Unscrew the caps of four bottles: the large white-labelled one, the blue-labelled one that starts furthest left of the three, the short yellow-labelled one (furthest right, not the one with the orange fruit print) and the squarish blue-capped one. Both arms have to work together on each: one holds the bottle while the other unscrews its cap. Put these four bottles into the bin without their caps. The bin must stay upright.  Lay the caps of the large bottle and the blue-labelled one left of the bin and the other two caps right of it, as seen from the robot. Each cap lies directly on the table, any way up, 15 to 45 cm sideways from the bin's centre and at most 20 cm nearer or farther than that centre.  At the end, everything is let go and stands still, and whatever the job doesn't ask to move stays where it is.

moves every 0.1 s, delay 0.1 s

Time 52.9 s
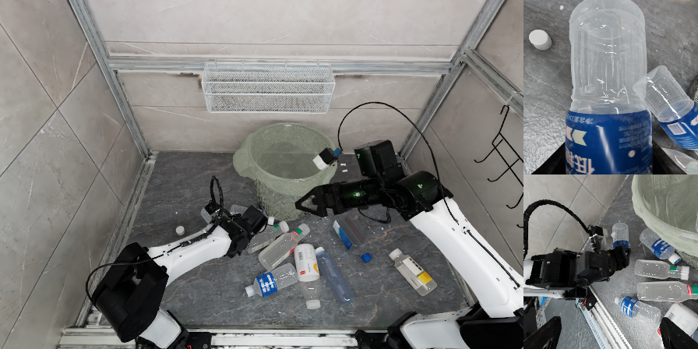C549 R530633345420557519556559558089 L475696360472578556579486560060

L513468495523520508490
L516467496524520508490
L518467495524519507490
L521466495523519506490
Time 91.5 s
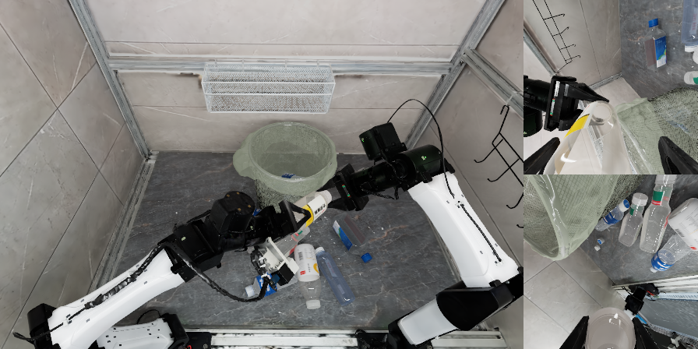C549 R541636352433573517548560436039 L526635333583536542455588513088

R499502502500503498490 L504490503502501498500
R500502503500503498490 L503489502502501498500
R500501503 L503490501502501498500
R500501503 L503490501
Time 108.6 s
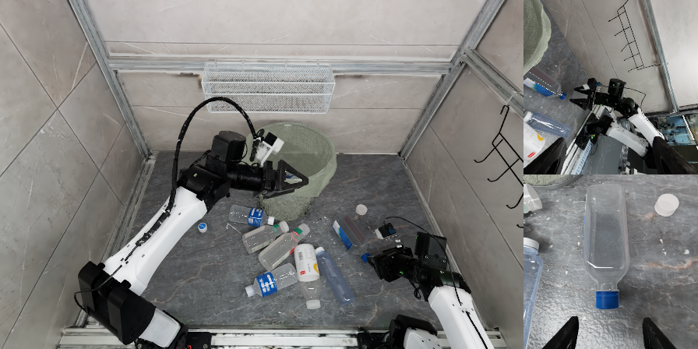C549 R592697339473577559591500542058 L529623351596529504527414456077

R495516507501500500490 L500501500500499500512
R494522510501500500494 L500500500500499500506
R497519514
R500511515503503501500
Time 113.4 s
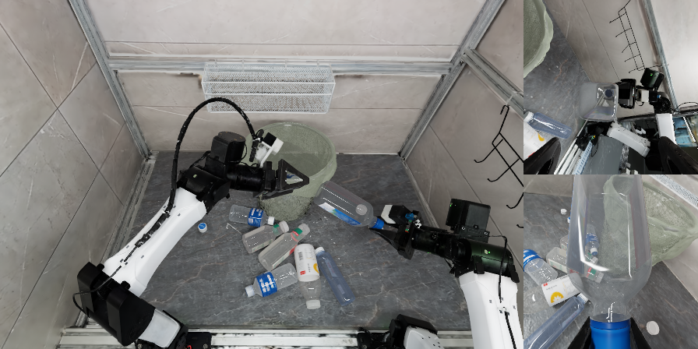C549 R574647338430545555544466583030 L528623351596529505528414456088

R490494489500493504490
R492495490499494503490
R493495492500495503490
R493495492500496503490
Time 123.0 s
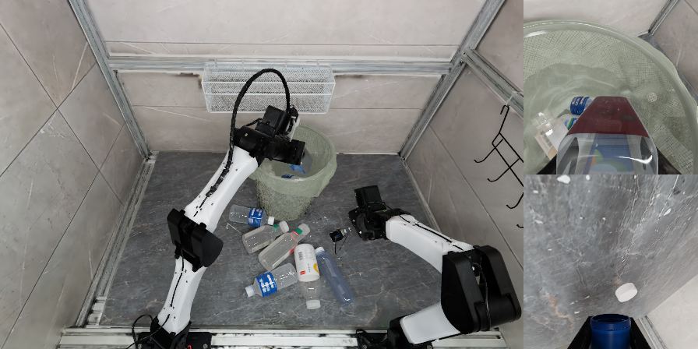C549 R589701370517587547453465581030 L531647402549570553584480449055

R519517497493503488490 L505518517507505508490
R517516496494502490490 L504512514507504506490
R516516495495502491490 L503509513506503505490
R514513496496502492490 L503512512504502504490
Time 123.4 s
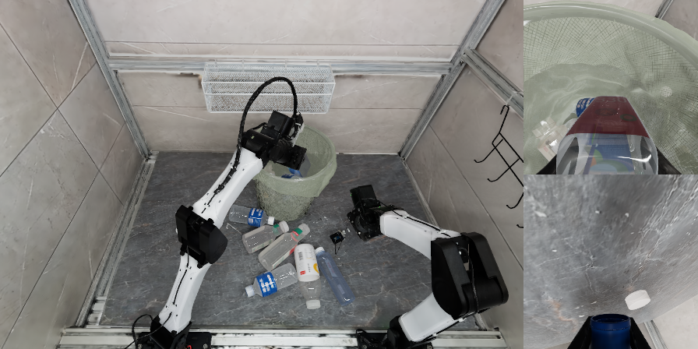C549 R591706370523588541451474583030 L533654405546571553582489443055

R513511498497502493490 L502516512502501504490
R512511498498502493490 L502515512502501504490
R512510498498502493490 L501513511502501503490
R512510498498502493490 L501510511503501503490
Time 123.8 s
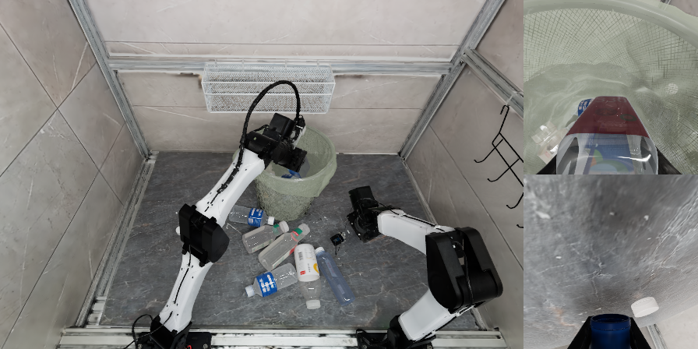C549 R593709370525589538450478584030 L533658406545573552580493441055

R512510497498502494490 L500506510503500502490
R511508497498502494490 L499505510503499501490
R511505496498503495490 L499506509
R510505495498503495490 L499507509
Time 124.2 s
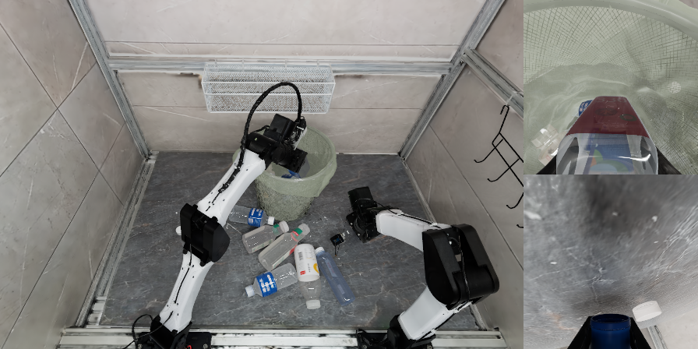C549 R593711371526589538450479584030 L534659407545573552579495439055

R510504496499502495490 L498504508
R510504496499502495490 L498502507
R508504496499502496490 L498503507
R506504495498501497490 L499503506
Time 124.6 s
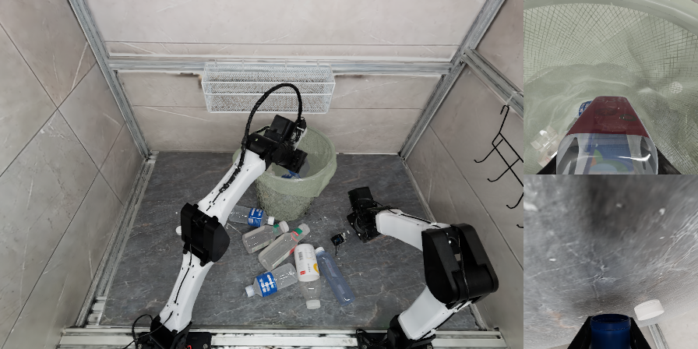C549 R594711371529588538450480584030 L534659407544572553579495439055

R504504495 L499504504
R502503495 L500505502
R501503495 L500505501
R500503496 L500504501
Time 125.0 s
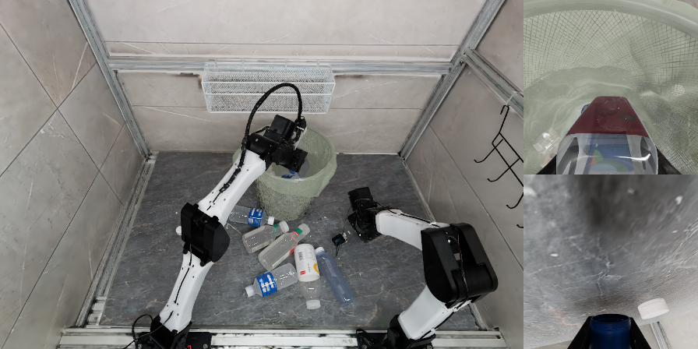C549 R595711371531588537451481585030 L534659408544572554580496440055

R500502497 L500502500
R500501498
L500498499
L500498500
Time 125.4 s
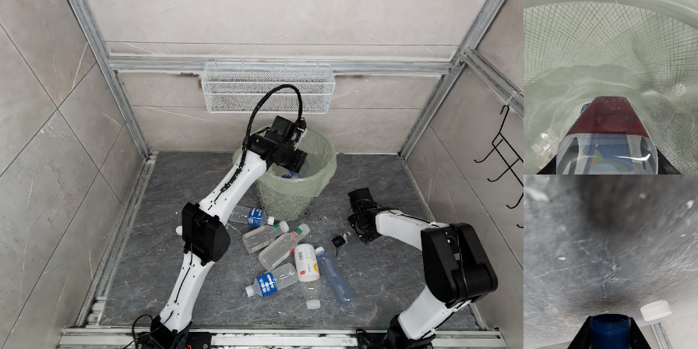C549 R596712370531588536451482585030 L534661408543572554580496440055

L500498500
L500498499
L500498499
L500498499
L499498500
L499498500
L500498499
L500498499
L500498499
hold
R499500500500500500521 L500498500500500500524
R499500500501500500521 L500498500500500500524
R499500501501500500519 L500499500500500500520
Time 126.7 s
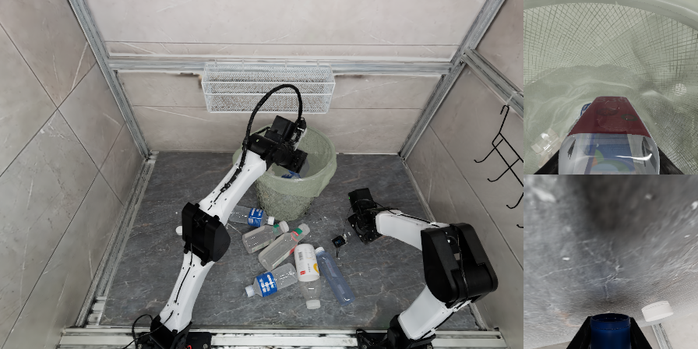C549 R596712370531588536451483585040 L534660408544572554580496440067

L499504499
R499498502 L499507499
R499498502 L499507499
R499498502 L500507499
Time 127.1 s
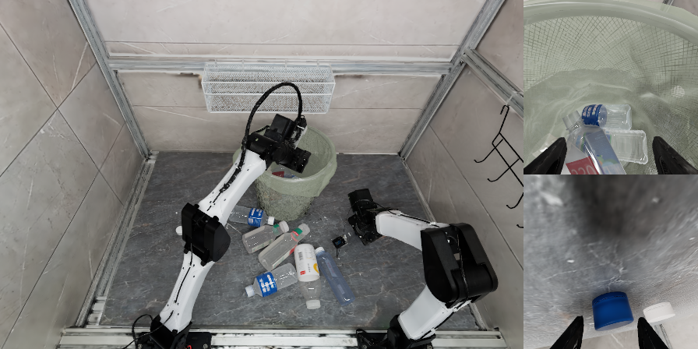C549 R596712369531588535451483585049 L534659409544571555580496440077

R499498502 L500507499
R500489502 L497492497501501499500
R500479501 L493477496505501497500
R500473501 L489462489507502497500
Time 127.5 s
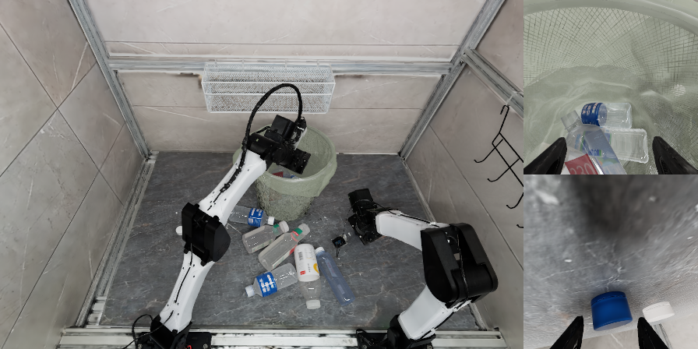C549 R596712369531588535451483585049 L534661408543573553580496440077

R500467503 L485442483511504495500
R500468503 L483425480514504493500
R501478500 L487432484514504493500
R501479499 L486440482511503493500
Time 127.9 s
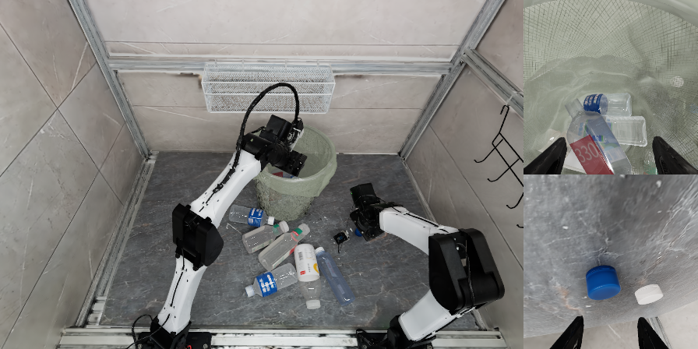C549 R596705370531588537451482585049 L529655403544572554579498439077

R501477499 L484452478507502494500
R500471501 L480459474505501495500
R500468502 L477454470506499495500
R500469500 L477451469507498495500
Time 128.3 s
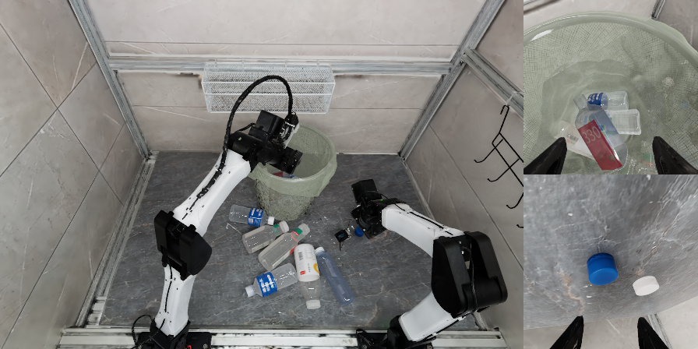C549 R596701370531588536451483585049 L525647397546570556579498438077

R501473499 L479452472507498495500
R501477498 L482460477506498496500
R501473499 L480464474506496497500
R501466499 L476466470506494498500
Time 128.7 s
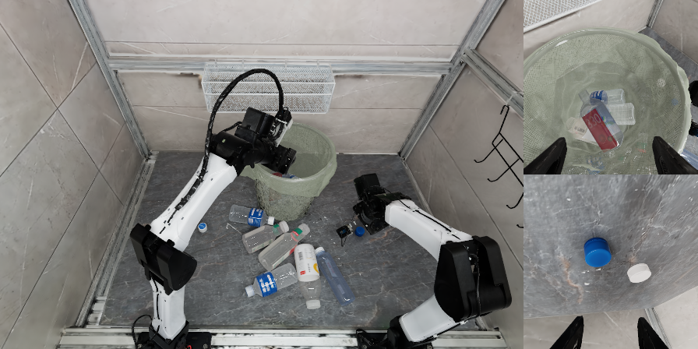C549 R596695370531588536451483585049 L519636390547565559579499438077

R501470500 L480470475505495498500
R501478499 L486470484506496497500
R501488496 L494478492505498497500
R501492497 L498487495503499498500
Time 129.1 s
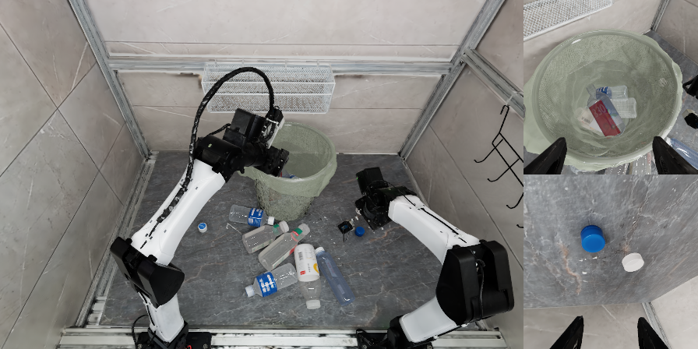C549 R596689370531588536451482585049 L514631385544564563581500442077

R501491499 L499488495502499498500
R501490500 L499488495502499497500
R501490501 L499488495502500497500
R501492502 L499488495503500498500
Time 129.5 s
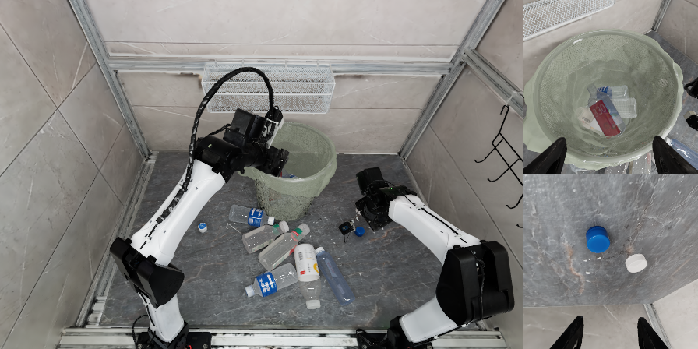C549 R596688369531588535451483585049 L514631385544564563582500443077

R501495501 L499490496503500498500
L500494498
L501499502
L502501504
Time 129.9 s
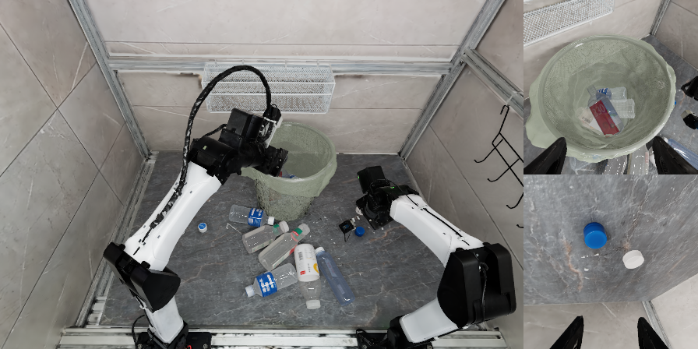C549 R596687370531588536451482585049 L513627383545562565582500443077

L502501504
L502501503
L501501503
L501502502
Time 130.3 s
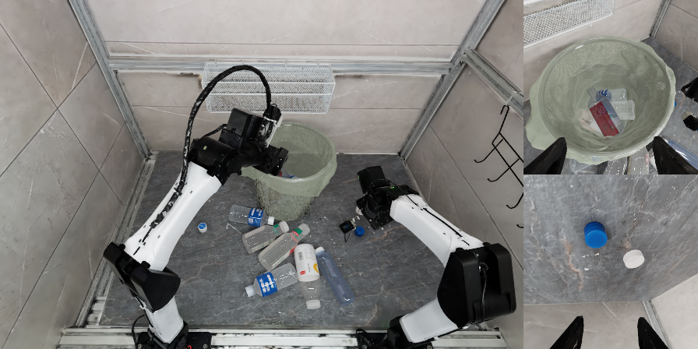C549 R596687370531588536451482585049 L513627383545561565582500443077

L501503502
L501503502
L500503501
L500503501
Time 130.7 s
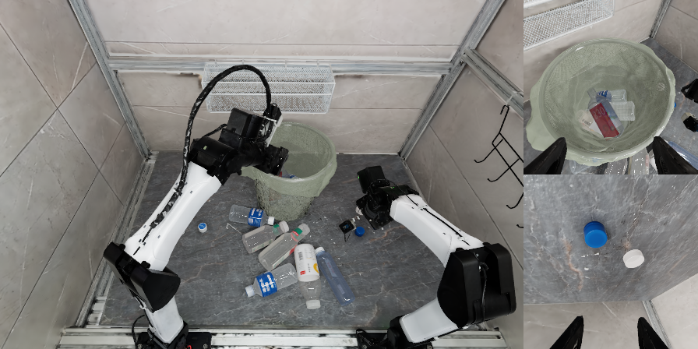C549 R596687370531588536451482585049 L513627383546560565582500443077

L500503501
L500503501
L500503501
L500503501
L500503501
L500502501
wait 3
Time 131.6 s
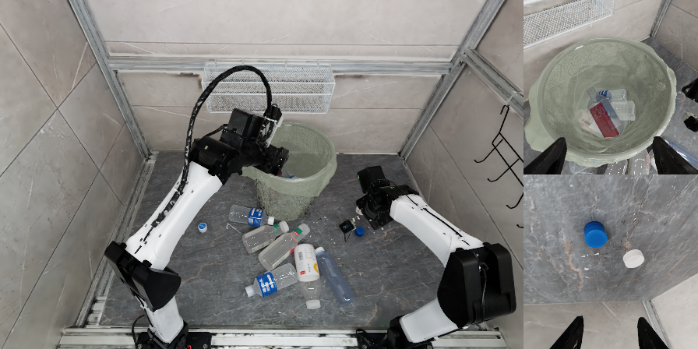C549 R596687370531588536451482585049 L513628384545561565582500443077

hold
hold
hold
hold
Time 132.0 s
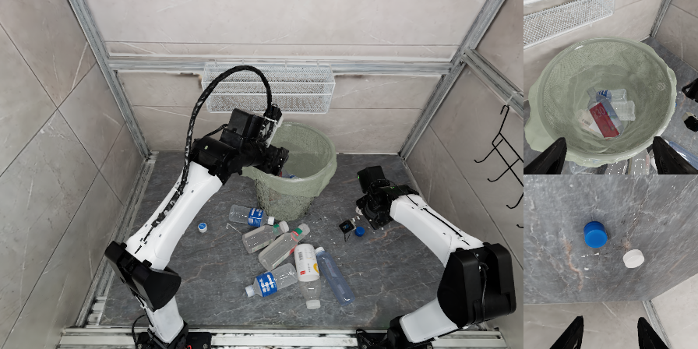C549 R596687370531588536451482585049 L513628384545561565582500443077

hold
hold
hold
hold
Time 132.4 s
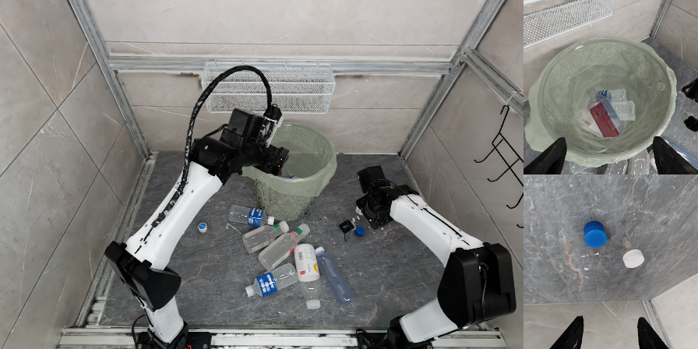C549 R596687370531588536451482585049 L513628384545561565582500443077

hold
hold
hold
hold
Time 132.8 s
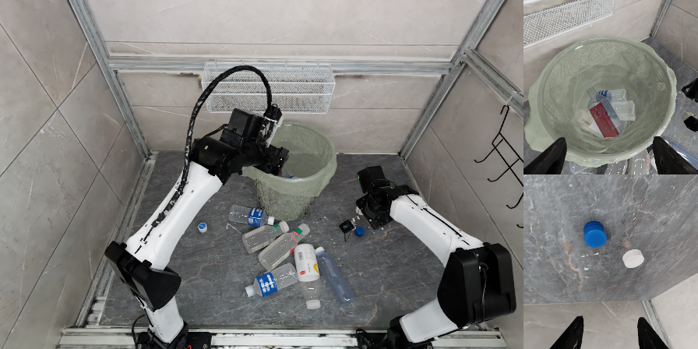C549 R596687370531588536451482585049 L513628384545561565582500443077

done
